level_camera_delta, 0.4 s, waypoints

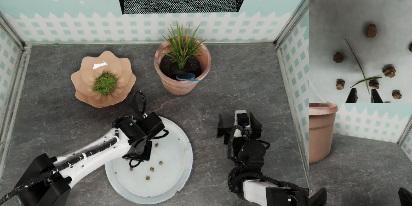R 276 808 302, 4 22 98, 98 -17 0, 94. L -69 869 186, -1 100 0, 99 1 -16, 16. Camera 916, -1 91 40, 100 1 0

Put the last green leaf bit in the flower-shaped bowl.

R500500500 L500506506500461499505
